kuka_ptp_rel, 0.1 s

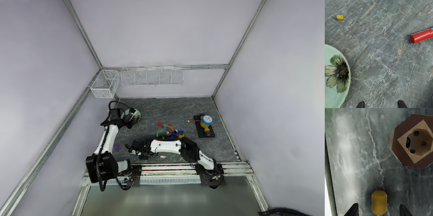R joints 77 131 107 -50 -2 -7, 102 196 34, 3 29 -96, 100 -10 0, 40. L joints 10 74 58 -39 33 40, 331 265 177, 54 -46 -70, -66 -76 -1, 29. Camera -108 38 889, 62 0 -78, -2 -100 -1

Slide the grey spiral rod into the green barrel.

R: PTP_REL {A1 -0.01, A2 0.31, A3 0.04, A4 0.12, A5 -0.04, A6 0.02}
R: GRIP(40.9)
L: GRIP(30.0)
